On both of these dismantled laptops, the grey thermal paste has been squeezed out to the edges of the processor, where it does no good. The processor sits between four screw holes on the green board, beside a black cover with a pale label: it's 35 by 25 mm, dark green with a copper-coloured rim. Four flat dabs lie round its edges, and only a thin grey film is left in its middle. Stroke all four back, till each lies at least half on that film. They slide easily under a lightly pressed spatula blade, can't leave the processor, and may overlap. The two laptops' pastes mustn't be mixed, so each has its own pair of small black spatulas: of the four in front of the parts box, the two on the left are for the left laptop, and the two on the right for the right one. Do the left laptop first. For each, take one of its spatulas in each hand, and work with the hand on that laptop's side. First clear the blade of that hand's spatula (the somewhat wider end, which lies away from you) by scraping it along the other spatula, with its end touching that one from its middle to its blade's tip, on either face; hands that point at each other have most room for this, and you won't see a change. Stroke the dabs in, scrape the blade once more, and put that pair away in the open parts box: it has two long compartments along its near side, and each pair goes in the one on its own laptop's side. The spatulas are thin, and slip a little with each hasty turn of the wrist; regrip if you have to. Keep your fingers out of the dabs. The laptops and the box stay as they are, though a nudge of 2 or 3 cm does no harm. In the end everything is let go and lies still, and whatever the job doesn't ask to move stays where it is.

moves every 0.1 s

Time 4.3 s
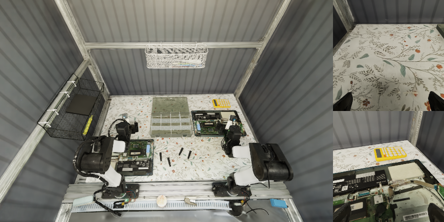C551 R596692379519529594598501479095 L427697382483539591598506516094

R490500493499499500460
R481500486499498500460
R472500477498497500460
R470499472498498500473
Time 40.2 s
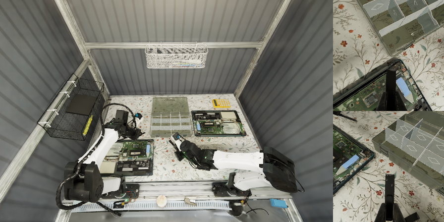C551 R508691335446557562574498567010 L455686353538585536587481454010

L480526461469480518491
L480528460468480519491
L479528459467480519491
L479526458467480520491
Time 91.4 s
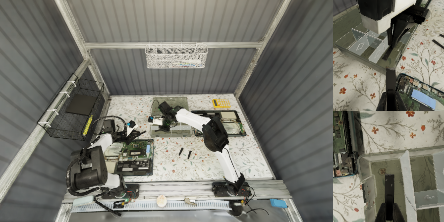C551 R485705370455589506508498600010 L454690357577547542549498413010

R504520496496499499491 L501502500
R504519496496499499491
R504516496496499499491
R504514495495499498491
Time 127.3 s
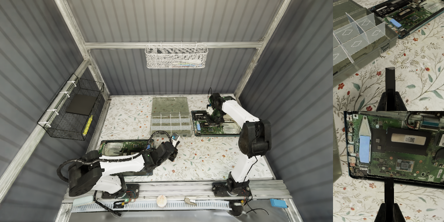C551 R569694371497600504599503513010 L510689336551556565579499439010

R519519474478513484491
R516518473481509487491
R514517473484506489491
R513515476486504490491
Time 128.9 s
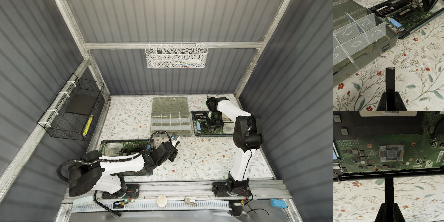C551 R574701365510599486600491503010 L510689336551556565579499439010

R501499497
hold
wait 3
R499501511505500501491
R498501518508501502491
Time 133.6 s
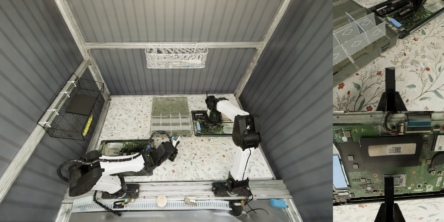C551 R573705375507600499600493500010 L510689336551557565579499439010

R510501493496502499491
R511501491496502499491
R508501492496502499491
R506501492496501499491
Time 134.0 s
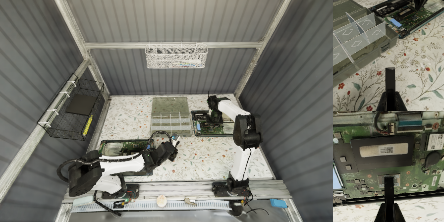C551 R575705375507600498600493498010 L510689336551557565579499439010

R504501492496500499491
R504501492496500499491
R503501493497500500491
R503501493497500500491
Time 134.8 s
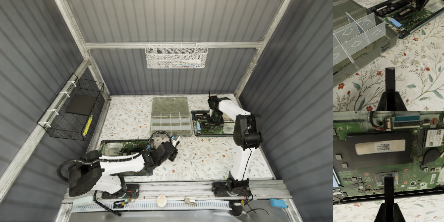C551 R576705374507600497600493497010 L510689336551557565579499439010

R500501496
R500501497
R500501497
R500501498
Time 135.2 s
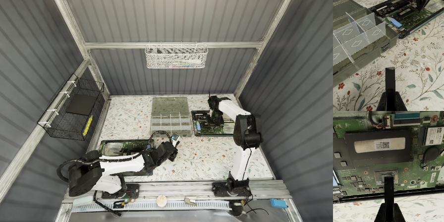C551 R576704374507600496600493497010 L510689336551557565579499439010

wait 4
R500489501504500500491
R500477503508500501491
R501478504508501501491
R502478509509501501491
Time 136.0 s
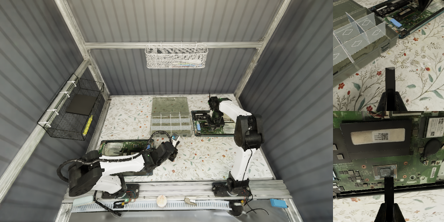C551 R576704371507600494600492498010 L510689336551557565579499439010

R505482514509502501491
R507485516509503501491
R507487517509503501491
R505489517509503500491
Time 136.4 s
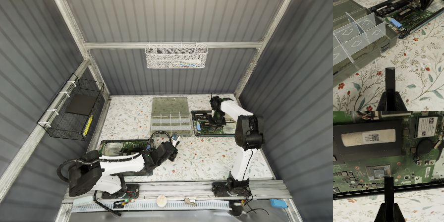C551 R579704372507600494600492495010 L510689336551557565579499439010

R502492516508502500491
R500494515507501500491
R500497514505501500491
R500497514505501500491
R500497515506501500491
R500496516506501500491
R500496515506501500491
R500496515506501500491
R500496516506501500491
R500496514505501500491
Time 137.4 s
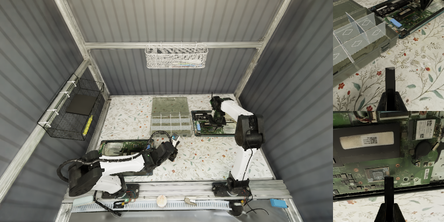C551 R579704373507600495600493495010 L510689336551557565579499439010

R500496512505501500491
R501496507503501500491
R501496504
R500496502
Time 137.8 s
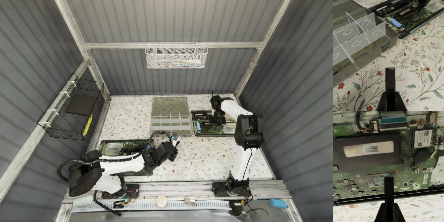C551 R579704375507600497600493494010 L510689336551557565579499439010

R500497502
R500497501
R500497501
R500498500
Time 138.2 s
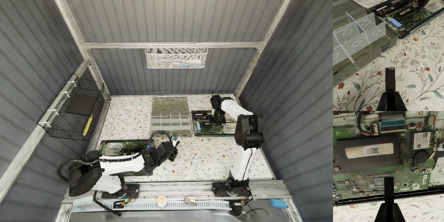C551 R579704375507600498600493494010 L510689336551557565579499439010

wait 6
R500502499
R500504500
R500504499
R500504499
R500504499
R500504498
R500504498
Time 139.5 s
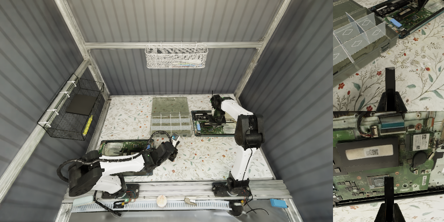C551 R579704376507600499600493494010 L510689336551557565579499439010

R500504498
R500503498
hold
hold
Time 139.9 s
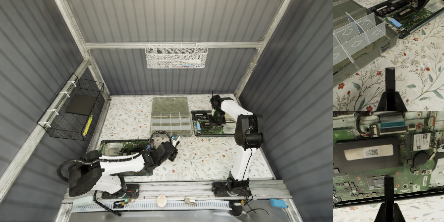C551 R579705376507600499600493494010 L510689336551557565579499439010

R500502499
R499501499
R500501499
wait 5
R497501497498499500491
R495501495497498500491
R493501494497497500491
R492501493496497500491
R490501492496497500491
R492501492496497500491
R495501494497498500491
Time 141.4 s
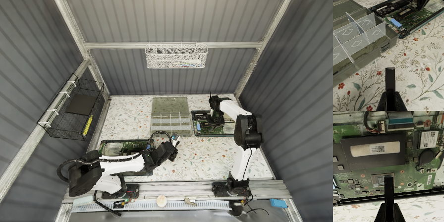C551 R577705375507600498600493496010 L510689336551557565579499439010

R498501495497499500491
R498501495497499500491
R498501495497499500491
R498501495
R498501496
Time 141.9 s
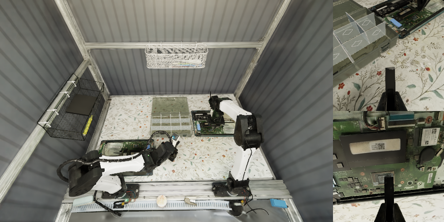C551 R577705374507600497600492496010 L510689336551557565579499439010

R498501498
hold
hold
hold
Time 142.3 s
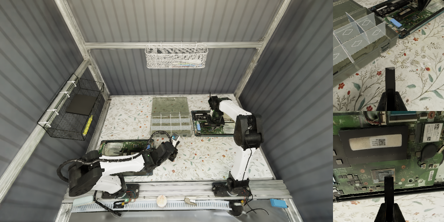C551 R577704373508600495600492497010 L510689336551557565579499439010

R499501502
R499501502
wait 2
R499489502504500501491
R499477504508500501491
R501477503508501501491
R502478502507501501491
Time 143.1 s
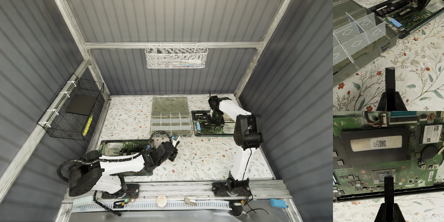C551 R577704373508600496600492497010 L510689336551557565579499439010

R505482500505502501491
R508486498503502500491
R508488497501502500491
R509490496501503500491
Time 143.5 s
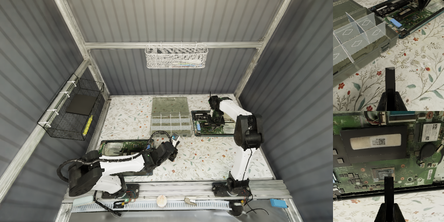C551 R577704373508600495600492497010 L510689336551557565579499439010

R508493497500503500491
R507496498
R505499498499501500491
R505499499
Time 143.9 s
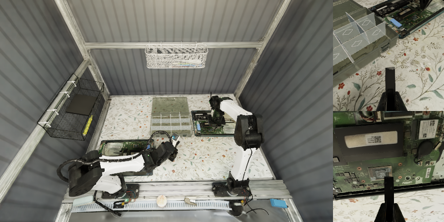C551 R578704372508599493600492496010 L510689336551557565579499439010

R505498499
R504495500
R504495500
R504495500
R504496501
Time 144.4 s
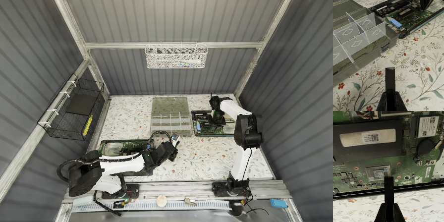C551 R578704372508599492600492495010 L510689336551557565579499439010

R502496501
R501496501
R499496501
R499496501
R500496501
R500496501
R500496501
R500496501
R500496501
R500496501
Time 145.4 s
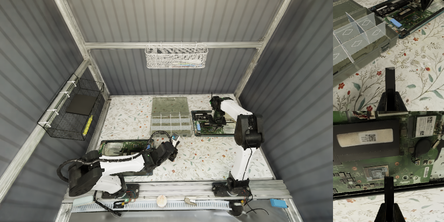C551 R579704372508599492600492495010 L510690336551557565579499439010

R500497501
R500498501
hold
hold
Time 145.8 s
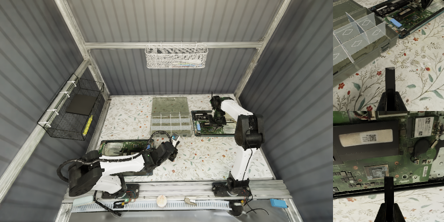C551 R579703372508599493600492495010 L510690336551557565579499439010

hold
R500503501
R500505501
R500505501
R500505501
R500505501
R500505500
R500505500
R500505499
R500504498
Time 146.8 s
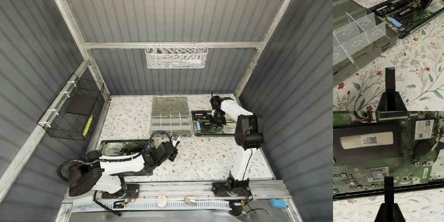C551 R579704372508600494600492495010 L510690336551557565579499439010

R500503498
R500503498
R500502499
R500502499
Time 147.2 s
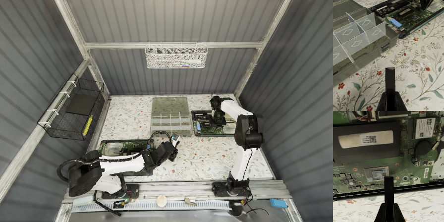C551 R579704372508599493600492495010 L510690336551557565579499439010

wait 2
R497501501
R494502503500499500491
R492502504501498500491
R490502505
R491502505501498500491
R492502504
R495502504
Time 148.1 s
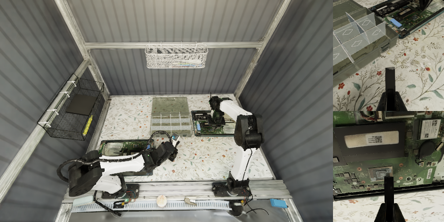C551 R578704372508600494600492496010 L510690336551557565579499439010

R496502504
R496502503
R496501503
R496501503
R498501502
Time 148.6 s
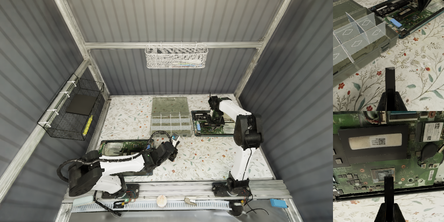C551 R577704373508600494600492497010 L510690336551557565579499439010

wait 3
R500489502504500500491
R500477503508500501491
R498478502507500501491
R496478501507499501491
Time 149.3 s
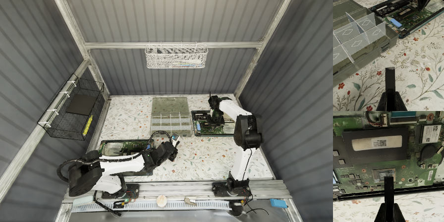C551 R576703373507600496600492497010 L510690336551557565579499439010

R493484498504498500491
R492489496502497500491
R492492495501497500491
R494494495500497500491
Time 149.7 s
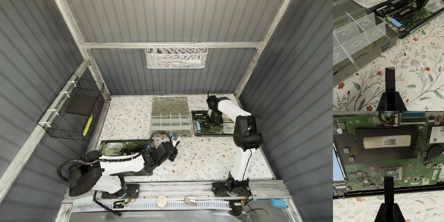C551 R574703373507600497600493500010 L510690336551557565579499439010

R497494496
R499496496
R500499495498499500491
R500502495
R500502495
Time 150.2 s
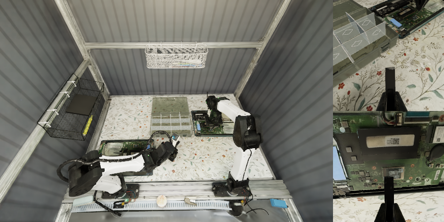C551 R573703373507600497600493501010 L510690336551557565579499439010

R500501495
R500499496
R500499496
R500499496
R500499496
R500499496
R501499496
R501499497
